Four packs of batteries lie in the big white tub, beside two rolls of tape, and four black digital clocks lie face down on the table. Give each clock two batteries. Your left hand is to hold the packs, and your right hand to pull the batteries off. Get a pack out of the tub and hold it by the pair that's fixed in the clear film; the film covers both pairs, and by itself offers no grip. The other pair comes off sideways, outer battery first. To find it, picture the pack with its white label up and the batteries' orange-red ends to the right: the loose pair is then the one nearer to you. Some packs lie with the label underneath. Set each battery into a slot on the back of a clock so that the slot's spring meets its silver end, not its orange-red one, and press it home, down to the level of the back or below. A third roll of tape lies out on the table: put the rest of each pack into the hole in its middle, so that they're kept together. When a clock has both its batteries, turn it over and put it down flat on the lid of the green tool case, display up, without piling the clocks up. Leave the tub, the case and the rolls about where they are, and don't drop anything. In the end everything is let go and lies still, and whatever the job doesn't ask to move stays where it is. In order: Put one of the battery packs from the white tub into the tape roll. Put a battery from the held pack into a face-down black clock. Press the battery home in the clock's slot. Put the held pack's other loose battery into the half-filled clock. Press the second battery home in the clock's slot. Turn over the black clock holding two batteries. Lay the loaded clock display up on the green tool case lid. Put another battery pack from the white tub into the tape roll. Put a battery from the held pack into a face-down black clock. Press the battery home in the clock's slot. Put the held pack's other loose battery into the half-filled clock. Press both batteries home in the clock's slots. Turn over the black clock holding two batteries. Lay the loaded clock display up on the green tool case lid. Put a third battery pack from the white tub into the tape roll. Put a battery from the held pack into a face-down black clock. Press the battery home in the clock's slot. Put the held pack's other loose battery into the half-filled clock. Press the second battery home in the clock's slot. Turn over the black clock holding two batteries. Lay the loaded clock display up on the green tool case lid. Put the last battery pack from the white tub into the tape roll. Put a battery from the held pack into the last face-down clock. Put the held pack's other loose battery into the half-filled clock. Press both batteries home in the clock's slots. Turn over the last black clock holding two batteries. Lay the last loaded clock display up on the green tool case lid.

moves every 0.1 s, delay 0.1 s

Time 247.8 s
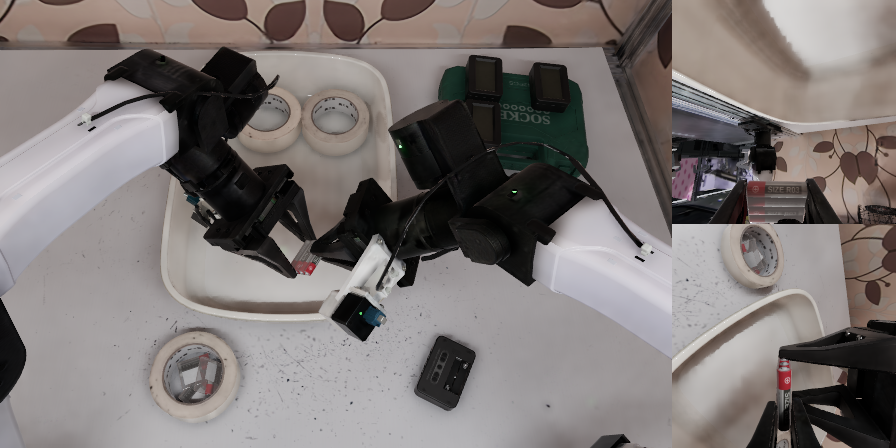C562 R499635312426567506438429532008 L493642313559572464551501586041

R532475481495507497493 L483518511
R540466477493510497493 L475526516501500503490
R548473473477529497493 L465524518501499508490
R554482469461547498493 L454525521500496515490
R551499468451559497493 L460518520499495514490
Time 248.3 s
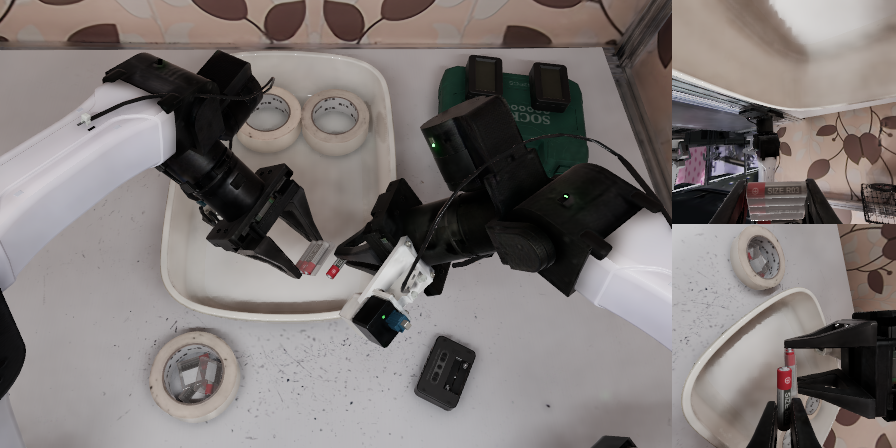C562 R508628308429569511442434547008 L492642314564567462553497585041

R538519469446561496493 L484501508500500507490
R532533472444563495493 L498495502501502503490
R530535474446565494493 L500497502
R527529475451567494493
R526524477456569493493
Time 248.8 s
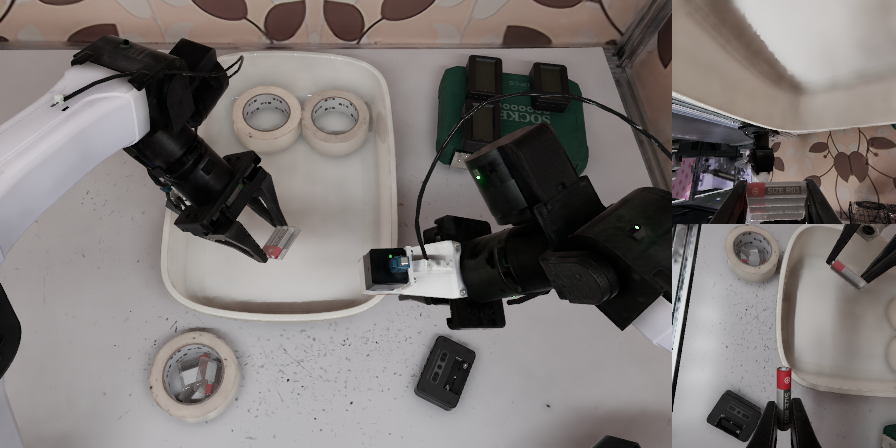C562 R521632300444582513499484599008 L484643318560572465550501587041

R525524479460570493493
R525524480463571491493
R525525481467572491493
R524525482470572489493
R524528483474573489493
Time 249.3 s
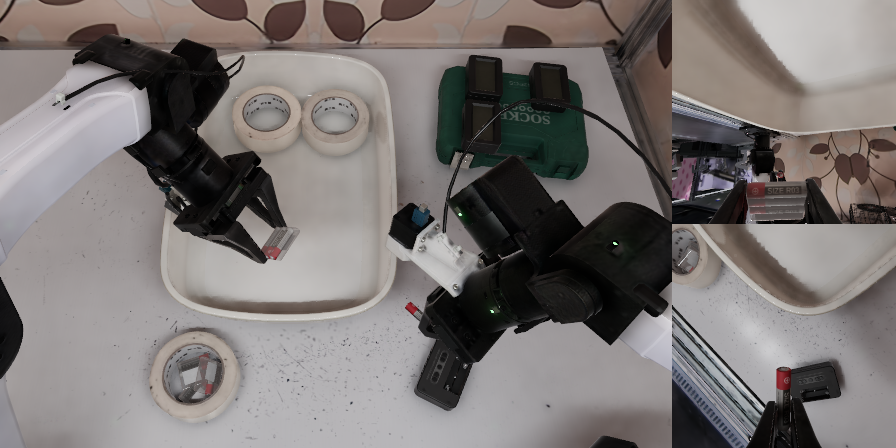C562 R528640296463592510568520570008 L484643318559572464550502587041

R524529485477574488493
R523535487481572487493
R521537489484570487493
R517540491490554489493
R513541495495539491493
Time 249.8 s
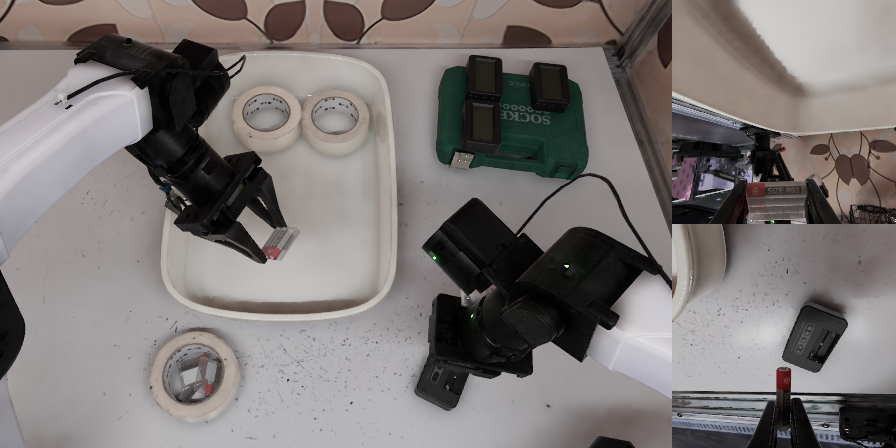C562 R536654290487599504597513480008 L484644318559572464550502586041

R510535498498523494493
R509530500499512496493
R507519501500505498493
R507513500500502498493
R507507500
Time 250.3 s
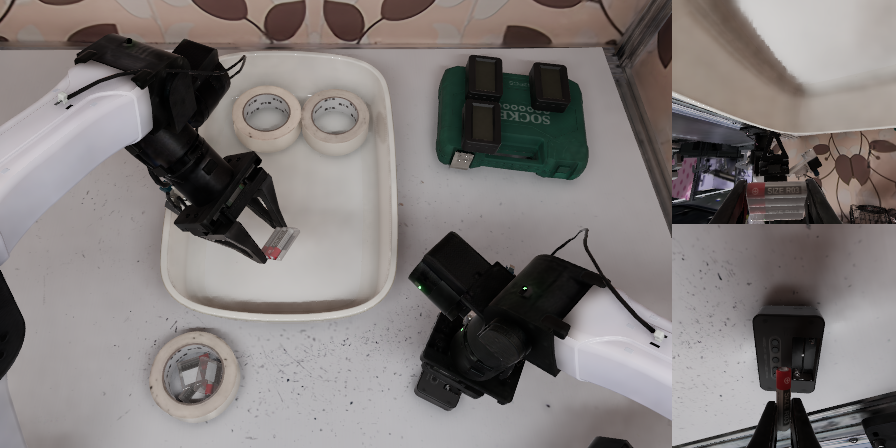C562 R539666288494600501589505455008 L484644318559572464550502586041

R507506499
R507505499
R507504498
R507504498500500497493
R508504498500500497493
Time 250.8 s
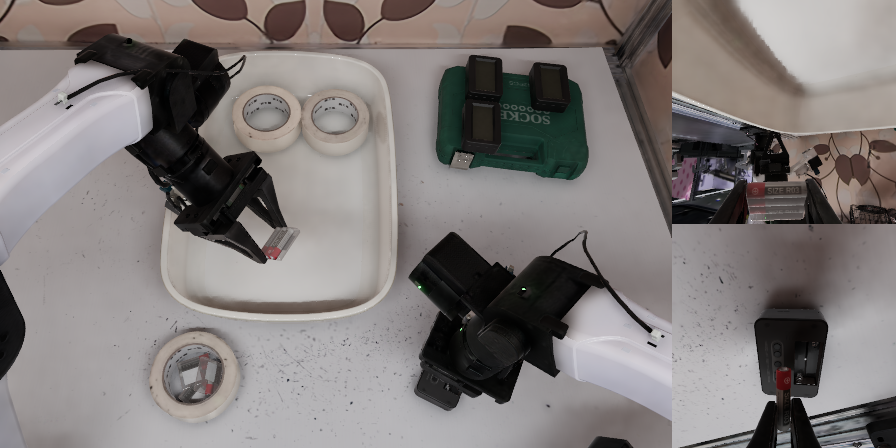C562 R539666289494600501589506454008 L484644318559572464550502586041

R507503498
R505502499
R502500500
hold
hold
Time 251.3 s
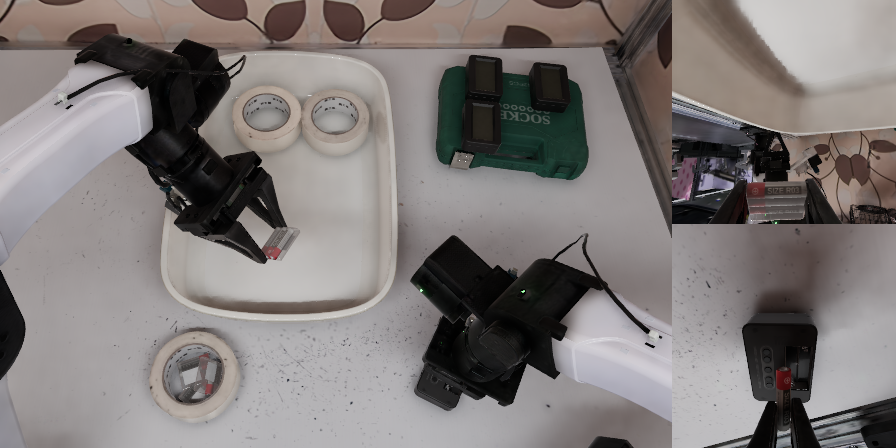C562 R541667288496600501589504454008 L484644318559572464550502586041

hold
R500502497
R500504495499499500493
R500508495
R499510497
R498510499
R497510500
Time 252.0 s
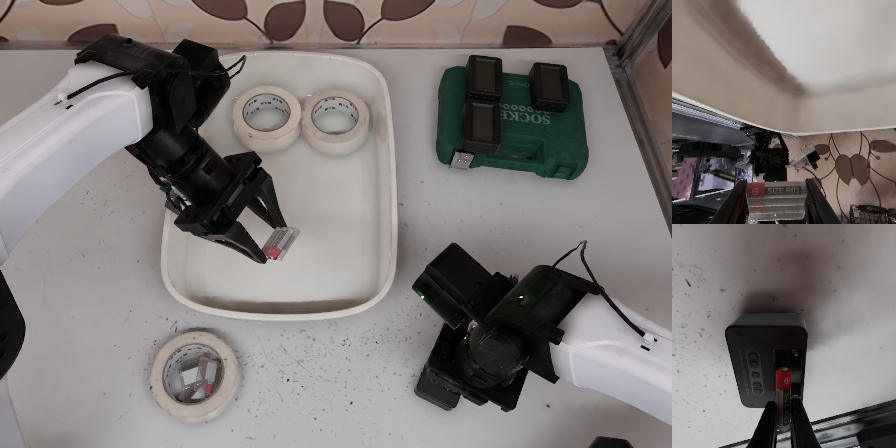C562 R542670287498600500589502454008 L484644318559572464550502586041

R496508501
R496507501500500501493
R497505502500500500493
R498504504501500499493
R499503505502499499493
